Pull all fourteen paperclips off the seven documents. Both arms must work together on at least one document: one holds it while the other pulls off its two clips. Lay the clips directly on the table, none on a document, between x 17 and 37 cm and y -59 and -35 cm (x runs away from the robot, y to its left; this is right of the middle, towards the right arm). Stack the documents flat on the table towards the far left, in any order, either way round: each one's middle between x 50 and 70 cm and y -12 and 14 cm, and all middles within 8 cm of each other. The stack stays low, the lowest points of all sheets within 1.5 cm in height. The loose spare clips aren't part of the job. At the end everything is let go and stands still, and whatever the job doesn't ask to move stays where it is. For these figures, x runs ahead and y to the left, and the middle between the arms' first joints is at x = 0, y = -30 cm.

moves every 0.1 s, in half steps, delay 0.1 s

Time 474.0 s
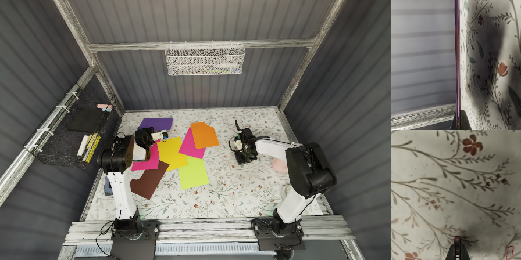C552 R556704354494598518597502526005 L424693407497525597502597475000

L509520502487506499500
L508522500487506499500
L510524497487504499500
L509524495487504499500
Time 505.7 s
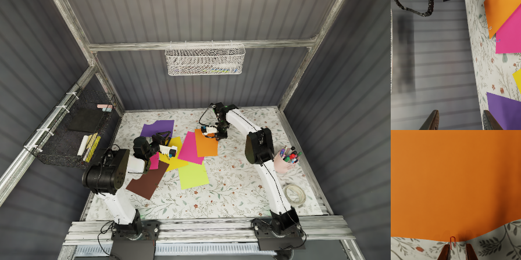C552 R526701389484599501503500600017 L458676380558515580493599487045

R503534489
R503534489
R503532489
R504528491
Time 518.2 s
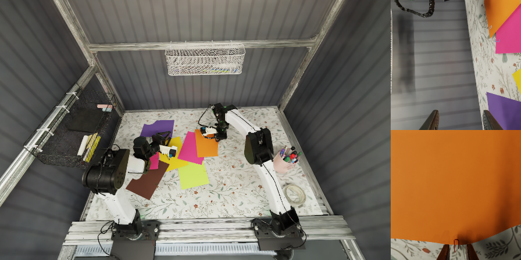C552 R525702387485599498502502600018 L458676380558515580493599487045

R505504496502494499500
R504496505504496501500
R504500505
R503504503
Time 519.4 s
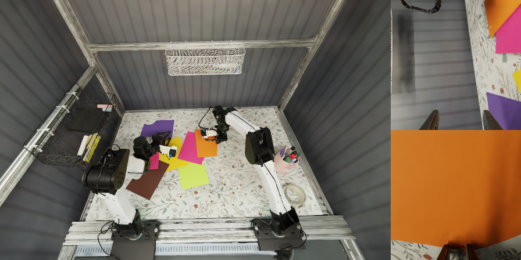C552 R526704386485599498499502600018 L458676380558515580493599487045

R502524501
R503524503
R502522501
R502522501
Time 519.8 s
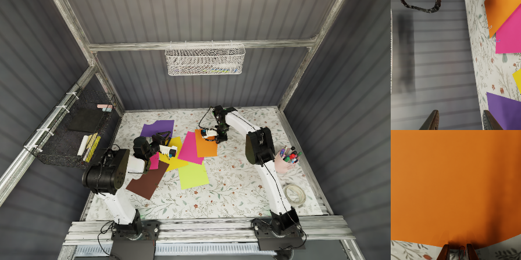C552 R526704386485599498499502600018 L458676380558515580493599487045

R502522501
R502522501
R502522501
R502522501
R503522503
R502522501
R502522501
R503508503
R503496503
R504496507
R505496509
R506502507
R508510500
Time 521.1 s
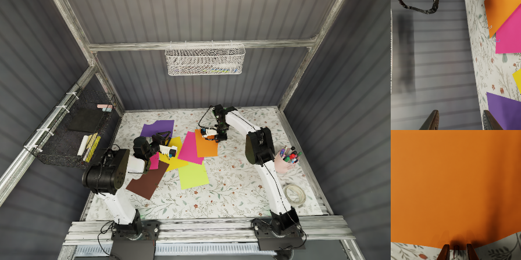C552 R526703387484599500499500600018 L458676380558515580493599487045

R508516498
R505520496
R505520496
R505524495
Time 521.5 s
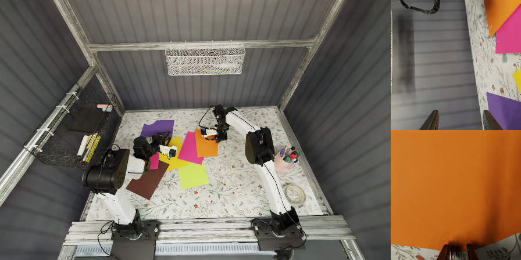C552 R526704388484599500499500600018 L458676380558515580493599487045

R507528494
R507526494
R506526492495500497500
R508526492495500497500
R506526492495500495500
R506526492495500495500
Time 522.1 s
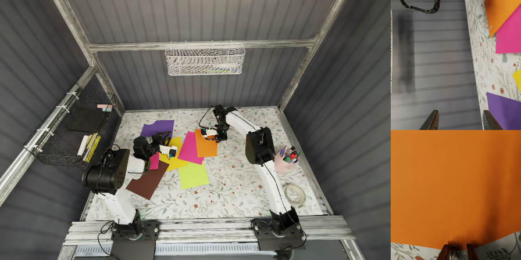C552 R526704388483599500499500600018 L458676380558515580493599487045

R506526492495500495500
R508526492495500495500
R506526492495500495500
R506526492495500495500
R508526492495500495500
R508526492495500495500
R506526492495500495500
R506526492495500495500
R506526492495500495500
R506526492495500495500
R508526490495500495495
R507526488495500495495
R507526488495500495493
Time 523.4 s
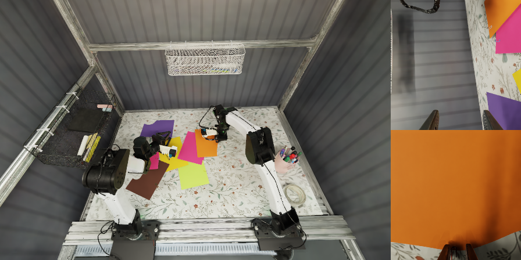C552 R526704388483599500499500600016 L458676380558515580493599487045

R508524490495500495494
R508524492495500495495
R506524492496500495495
R507526494496500495495
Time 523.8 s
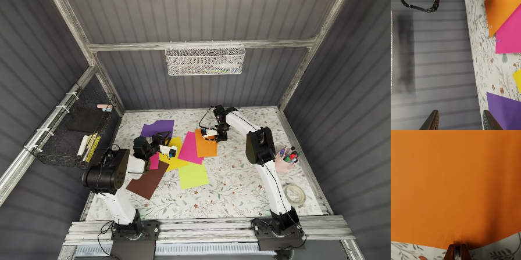C552 R526704387483598499499501600007 L458676380558515580493599487045

R507524496496500495495
R507524496496500495495
R507524496496500495495
R507524496496500495506
R507524496496500495500
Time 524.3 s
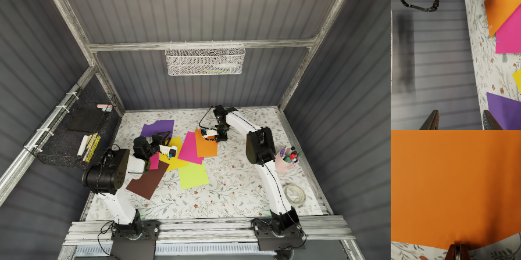C552 R526704387482598499499501600006 L458676380558515580493599487045

R507524496496500495500
R507524496496500495500
R507524496496500495500
R507524496496500495500
R507524496496500495500
R507510496496500495500
R507496496496500495500
R508472492496500495500
R508448490
R510422476
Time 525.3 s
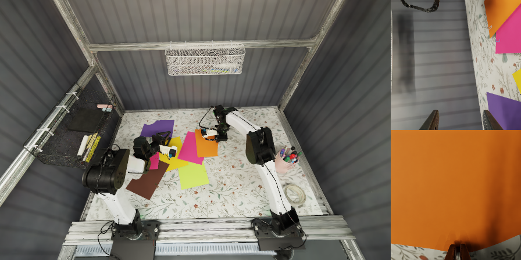C552 R526704387483599499499501600007 L458676380558515580493599487045

R511400466
R511402466499502496500
R515396448504504499500 L512500484501510498500
R515404427504506499500 L525502470503520497500
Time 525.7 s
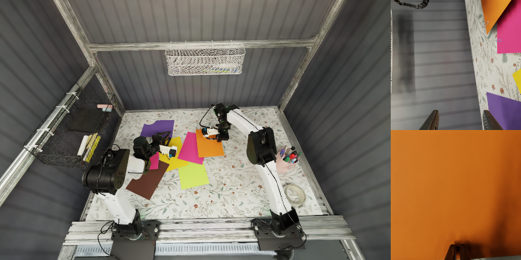C552 R527698384485599496499503600007 L458676380559515580493599487045

R514422430504506499500 L528502467503522495500
R504426439509506502500 L533508456501528496505
R500436440511506503500 L540508450501532496505
R506440424509508502500 L544508442501536496500
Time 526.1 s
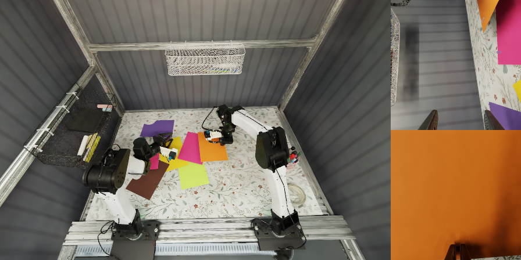C552 R531692371486599494501506600007 L462676376566512574494599490048

R504434424511508503500 L548508439501538496500
R503432427514508505500 L547508437501538496500
R505436426514508505500 L551508436501540496500
R501446452511506503500 L536508451501530496500
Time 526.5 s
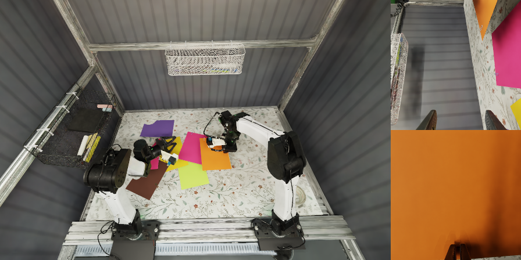C552 R533688357486599495503506600007 L468676369578509562495600492050

R503450451509506502500 L536508451501530496500
R506452445509508502500 L537510446501530496500
R513452418506508500500 L543510438501534496500
R506450440507506502500 L534508451499526496500
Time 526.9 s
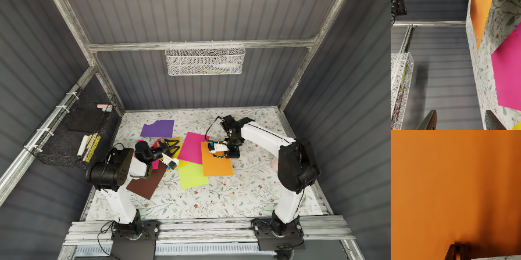C552 R535685347486599496505505600006 L473676363586506550496600494050

R505448449509508504500 L539506444498532494507
R507456444507508502500 L548508433498540494507
R509466448502506499500 L561512419498550492506
R502466470504504501500 L567512413498554492500
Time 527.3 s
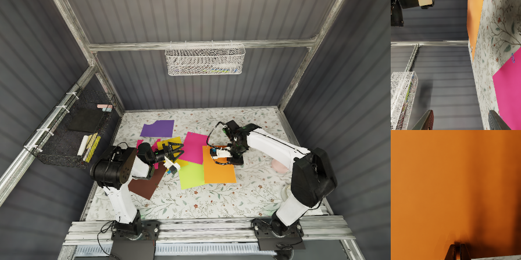C552 R536682338485599498506503600006 L479676356594503535498600497057

R500470492504504501500 L547508435498540494500
R502474493 L553504450501534496500
R502474493 L564504462503530495500
R502474493 L573510463501530496500
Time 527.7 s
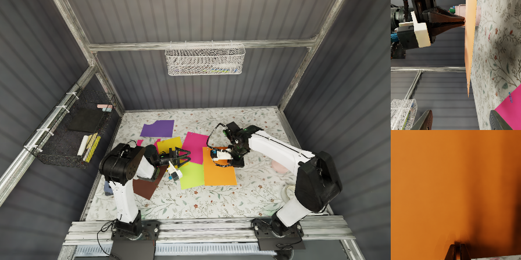C552 R536681336485599498507503600006 L488678346599500515500600498058

R500476494 L571512470499522496500
R501482496 L558506484498512499500
R500488500 L548502495
R499492504 L535502501
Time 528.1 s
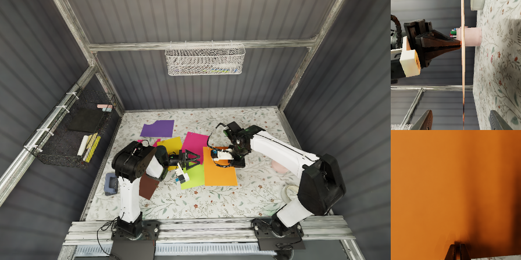C552 R536678335485599499508502600006 L500679342600498500502600500058

R497494505 L528508505492496502500
R497496505 L525512508490494503500
L523514508490494503500
L521516507490494503500
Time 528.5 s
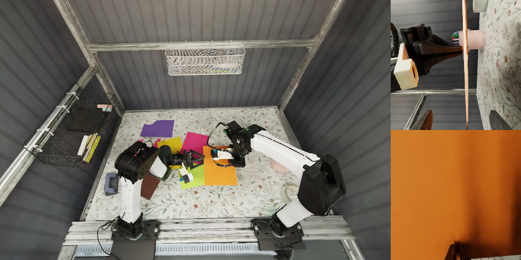C552 R536678335485599500508501600006 L505678341600497499503600502058

L519516507490494503500
L519514507490496503500
L521512507490496503500
L514512506490496503500
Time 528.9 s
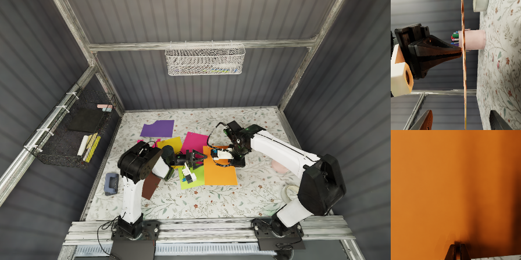C552 R536677335485599500508501600006 L508678341600497499503600502058

L507514504491496505500
L504516505491494505500
L502514506491496505500
L501512504493496504500
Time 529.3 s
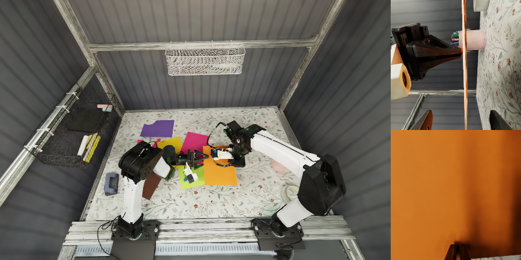C552 R536677335485599500508501600006 L509678342600497500503600501058

L501512504493496504500
L501510502494496502500
L500506500
L499504498
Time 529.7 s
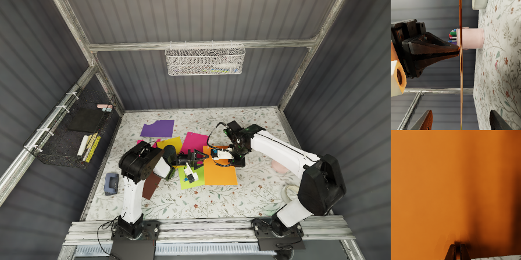C552 R536677335485599500508501600006 L509679342600498501502600498058

L499504498
L499504496
L499504496
hold
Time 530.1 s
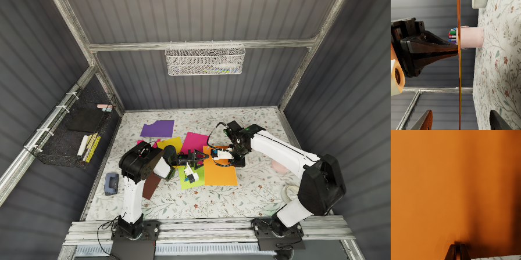C552 R536677335485599500508501600006 L509680342600498502502600498058

hold
hold
hold
hold
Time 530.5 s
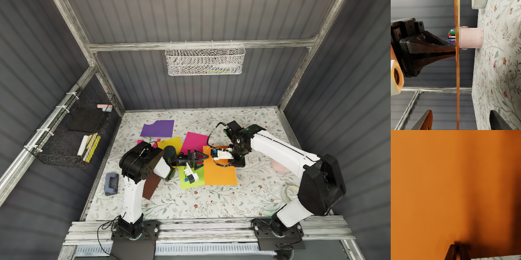C552 R536677335485599500508501600006 L509680342600498502502600497058

hold
hold
L500500500500502500460
L500500500500502500460
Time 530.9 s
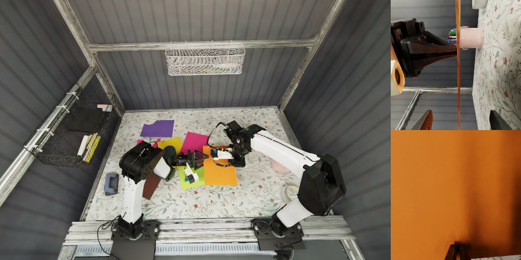C552 R536677335485599500508501600006 L509680342600498502502600497049

L500500500500500500460
L501500502500500500481
L501500502500500500495
hold
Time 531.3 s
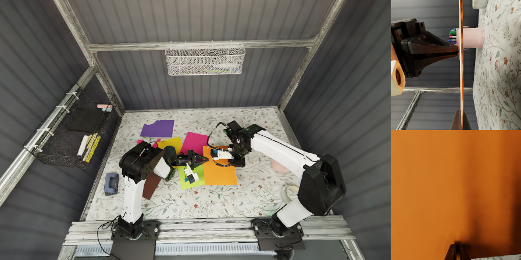C552 R536677336485599500508501600006 L509679342600498502502600498000

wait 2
R500510500500502500509
R500520500
R500526500
R501532498
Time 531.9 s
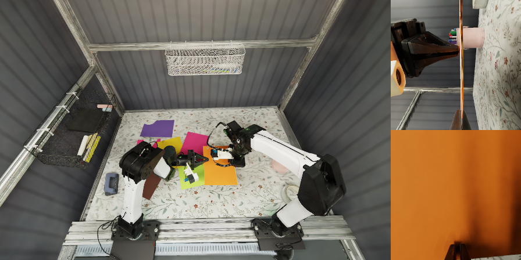C552 R536678336485599500508501600007 L509680342600498502502600497000

R514526496498500501506
R528522495 L500494500
R540516493 L500490500
R550512493 L500486500508502498500
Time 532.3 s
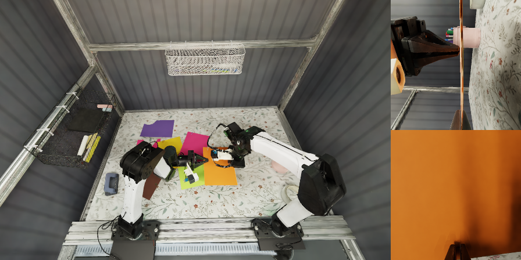C552 R536680336483599501508501600006 L509681342600500503500600494000

R567510488 L499484498508502498500
R581512486497500490500 L499486496506504498500
R595524491496512486500 L495490495
R607536498497526480500 L492492494
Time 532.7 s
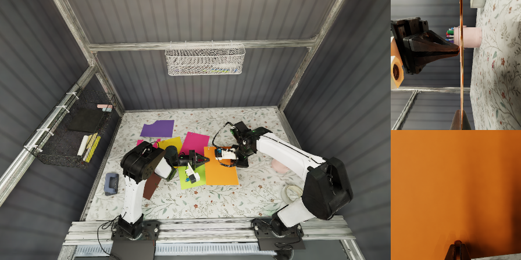C552 R538679336474597501507501600006 L511681342600499503501600496000

R619550505493540475500 L490494494
R597556507493544481500 L493490496
R574550513497548490500 L498492499
R565550517498550494500 L500496500
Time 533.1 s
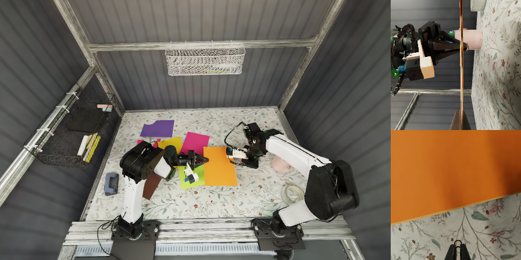C552 R554685339483598504526501596006 L510680342600499500501600497000

R554548516497554497500
R545546514497554497500
R533542507498556499500 L501504502
R528538503496556499500
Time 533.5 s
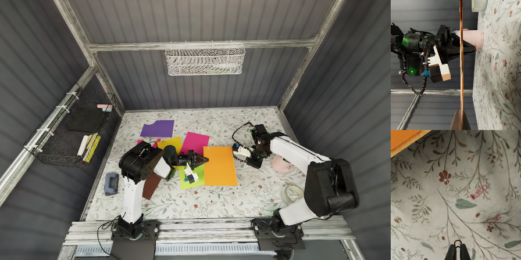C552 R562690342485599508550500587006 L510679341600498500502600498000

R523534500496558499500
R521534500496558499500
R522536498495560497500
R524536498495560497500
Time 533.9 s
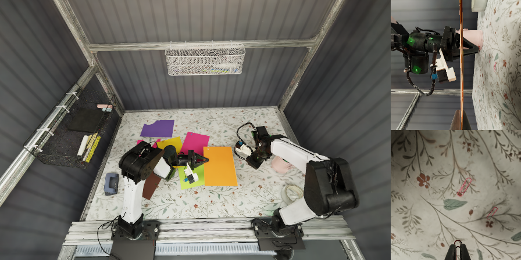C552 R564693344487599511571501571006 L510680341600499500501600497000

R524536498495562497500
R527534499498562499500
R524534498498560499500
R524534498496558499500
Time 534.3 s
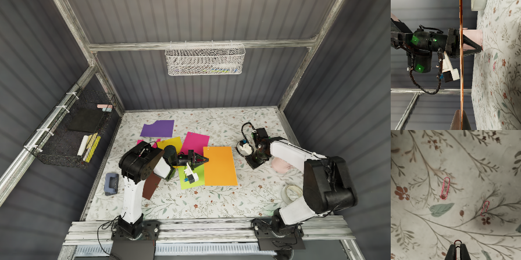C552 R566696345491599514587502549006 L510680342600499501501600497000

R520532497495544497500
R519534495495534497500
R516534491497522497500
R514534490497514497500
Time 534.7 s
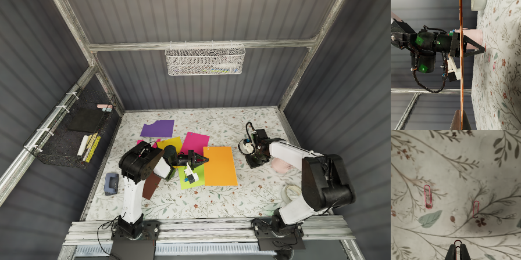C552 R568699346493599515595502531006 L510680342600499501501600497000

R511534489497510497500
R512530491497506497500
R511524489497504497500
R511518489497504497500
